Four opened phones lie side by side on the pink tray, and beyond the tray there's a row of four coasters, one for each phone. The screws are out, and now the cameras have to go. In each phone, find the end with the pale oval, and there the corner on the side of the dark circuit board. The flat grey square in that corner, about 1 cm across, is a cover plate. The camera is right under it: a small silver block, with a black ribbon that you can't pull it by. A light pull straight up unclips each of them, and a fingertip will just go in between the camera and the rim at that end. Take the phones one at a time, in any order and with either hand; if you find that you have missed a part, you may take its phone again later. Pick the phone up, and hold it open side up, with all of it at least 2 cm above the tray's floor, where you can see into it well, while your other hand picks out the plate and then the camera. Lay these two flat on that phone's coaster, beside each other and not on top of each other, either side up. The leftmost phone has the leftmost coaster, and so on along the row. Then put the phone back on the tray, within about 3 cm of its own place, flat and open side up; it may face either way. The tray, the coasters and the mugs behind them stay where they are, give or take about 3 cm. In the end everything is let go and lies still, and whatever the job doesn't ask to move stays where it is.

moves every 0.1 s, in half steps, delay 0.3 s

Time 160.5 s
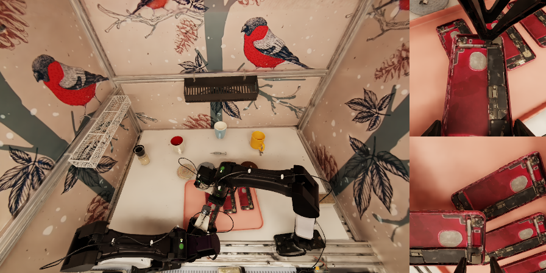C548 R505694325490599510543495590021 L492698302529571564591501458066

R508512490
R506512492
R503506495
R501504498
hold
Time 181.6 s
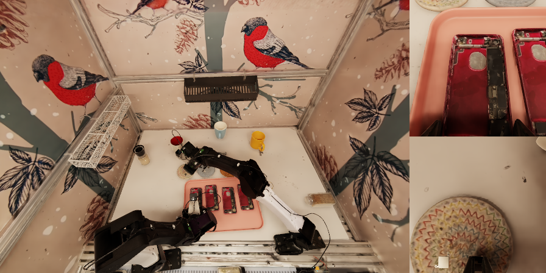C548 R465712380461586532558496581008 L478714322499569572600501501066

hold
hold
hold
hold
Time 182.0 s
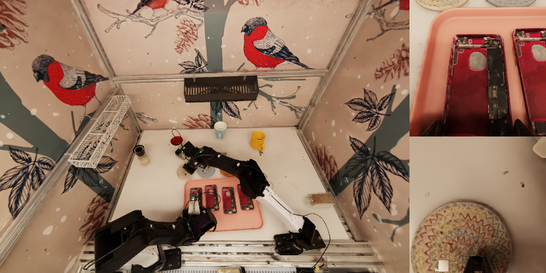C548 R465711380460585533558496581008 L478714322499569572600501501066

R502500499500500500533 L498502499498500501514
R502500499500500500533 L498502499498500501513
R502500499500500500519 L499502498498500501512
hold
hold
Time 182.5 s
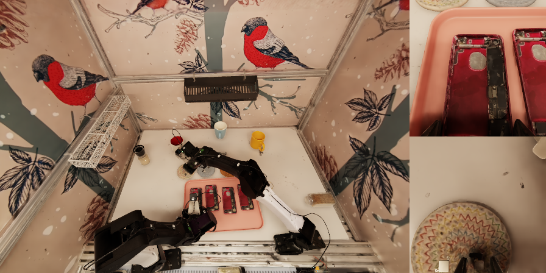C548 R465711380459585533558495581030 L478714322499569572600501501072

hold
R500488500 L506494500501500496500
R499480502 L509488502502500493500
R497464503503500505500 L514474507505500486500
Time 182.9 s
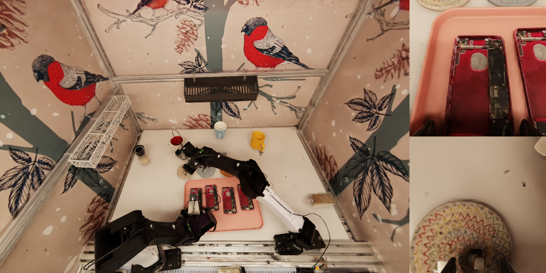C548 R465712380460585533558495582040 L478714321498569572600501501078

R495448503504500507500 L519460510507500480500
R497432503504500507500 L519446510506500484500
R498412501503500505500 L516440504502502491500
R521392484503500505500 L511428493497502505500
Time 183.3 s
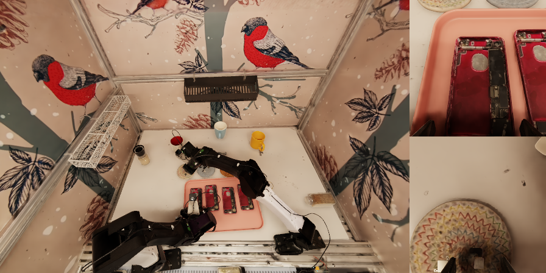C548 R465712380460586533558496582040 L478712321499569573600499502078

R541384469 L506416484494502510500
R569404447500500500500 L496426470493500512500
R569406447503502503500 L483444459493498514500
R555422459506502507500 L475472469495496514500
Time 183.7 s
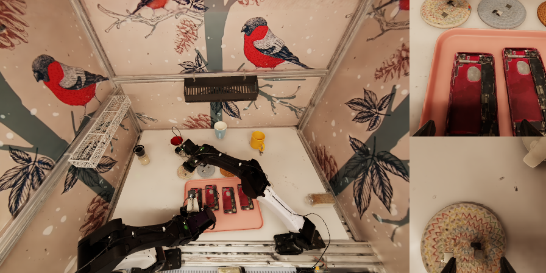C548 R467706379460585533558496582040 L480703322502568574600495501078

R545440468506502507500 L478484485499494511500
R523458484505502505500 L485486500503494503500
R507470496503502505500 L497482505506496498500
R499474502503502505500 L504480509507498496500
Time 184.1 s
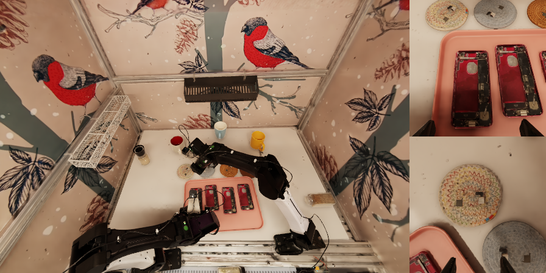C548 R479695369462587531557496582040 L480696316500571570600500499078

R499476502503502505500 L506480509507498496500
R499478502 L508482508507498496500
R499478502 L508486506505498497500
R501478502 L505492503
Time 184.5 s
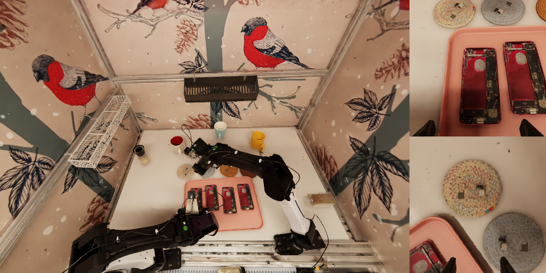C548 R481694368461587532557496582040 L478696316498571570600503501078

R501480502 L504498501
R501486502
R501496502
hold
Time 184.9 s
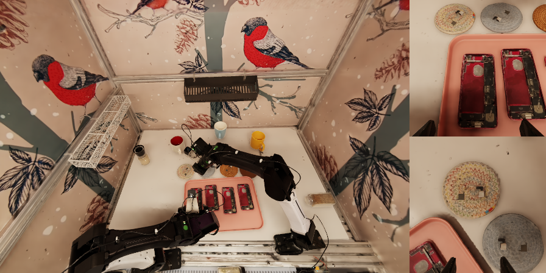C548 R481692368460586532558496582040 L479694317498570572600501502078

R500506500
R500506500
R500506500
R500504500
R500504500
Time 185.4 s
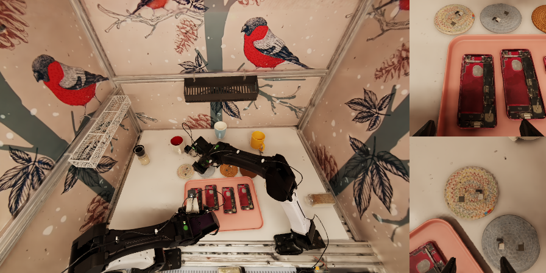C548 R481690368459585533558496581040 L479694317498569572600501502078

R500506500
R500504500
R500504500
R500504500
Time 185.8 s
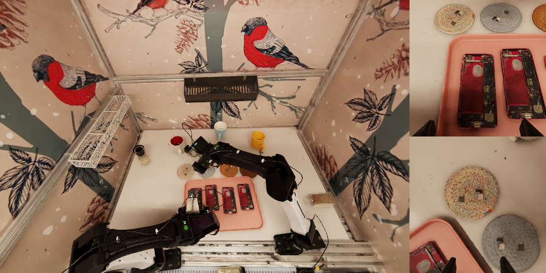C548 R481690368459585533558496581040 L479694317498570572600501502078

R499504498
R499504498
R499504498
R500504500
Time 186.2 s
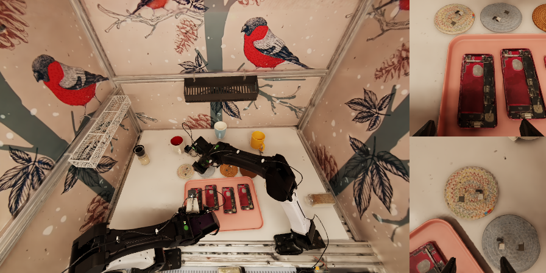C548 R481690368459585533558496581040 L479694317498570572600501502078

R499504498
hold
hold
hold
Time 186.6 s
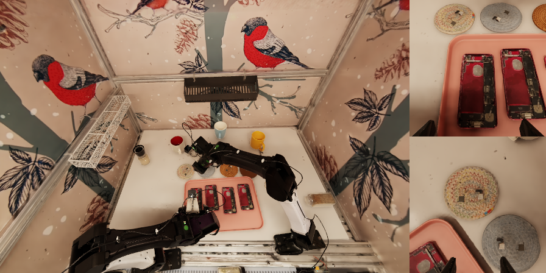C548 R481690368459585533558496581040 L479694317498570572600501502078

hold
hold
hold
hold
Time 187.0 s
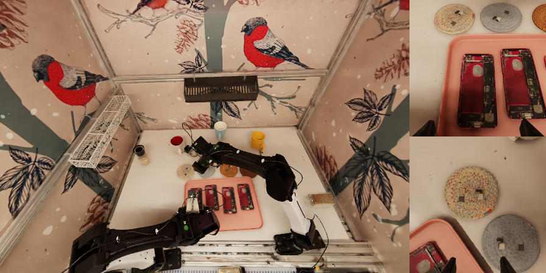C548 R481690368459585533558496581040 L479694317498570572600501502078

done
